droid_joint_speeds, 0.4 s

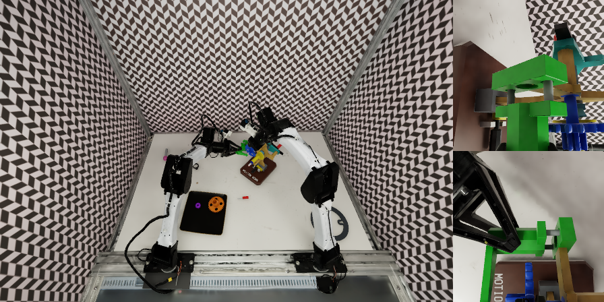R joints 23 125 126 -60 -14 -22, 480 -49 189, 36 40 -84, 74 -67 0, 5. L joints -15 138 105 -5 67 -42, 500 5 121, 3 -97 -23, -20 -23 95, 26. Camera -120 56 881, 63 1 -78, 0 -100 -2

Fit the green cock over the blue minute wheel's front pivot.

[0.00, 0.00, 0.00, 0.00, 0.00, 0.00, 1.00, -0.02, 0.07, 0.13, -0.04, -0.03, -0.04, 1.00]
